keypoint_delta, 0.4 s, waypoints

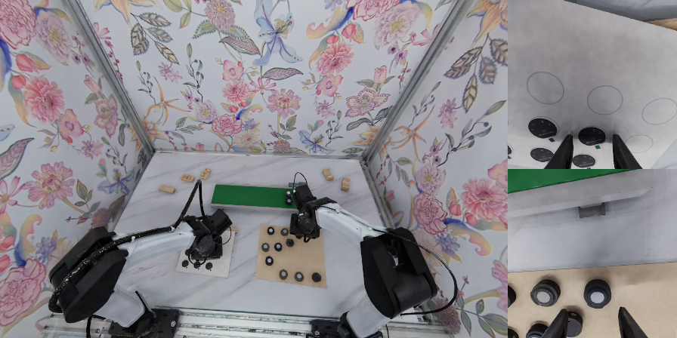R 169 765 343, -3 98 17, 98 6 -20, 45. L -163 785 267, -1 100 10, 99 -1 12, 37. Camera 809, -1 76 65, 100 1 0

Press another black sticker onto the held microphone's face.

R495516507509505496517498489 L500501500496501499504501501
